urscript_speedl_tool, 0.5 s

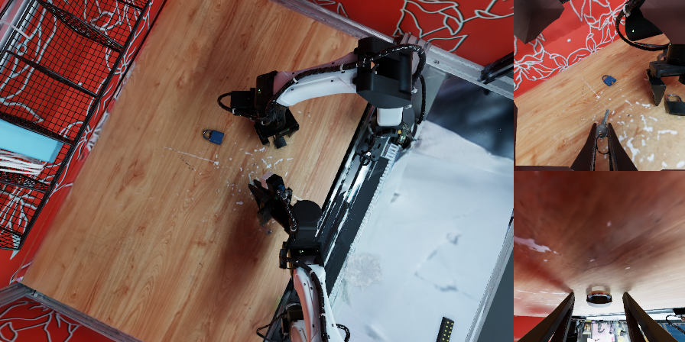R 67 858 166, 16 93 -34, 91 -1 41, 63. L -4 767 21, -66 40 63, 75 33 58, 15. Camera 872, 0 100 8, 100 0 0

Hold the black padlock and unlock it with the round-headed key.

speedl(in_tool([-0.001, 0.000, 0.000, 0.00, 0.00, -0.01]), a=5) # right
rq_move(194) # right
speedl(in_tool([0.000, 0.000, 0.000, 0.00, 0.00, 0.00]), a=5) # left
rq_move(255) # left
